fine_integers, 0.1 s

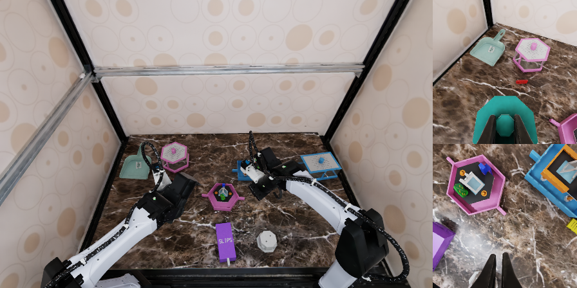R 336 -97 147, 27 26 -92, 65 -76 -2, 8. L 306 241 221, 73 39 -55, 48 -88 1, 18. Camera -109 38 907, 67 2 -74, 2 -100 -1
33574,-9731,14736,-27558,-10199,-5331,806,30612,24085,22100,-25042,-6427,-13465,1779

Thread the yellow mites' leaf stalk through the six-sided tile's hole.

34037,-10966,14834,-27652,-9402,-5645,772,31379,20486,22916,-25139,-6151,-13421,0
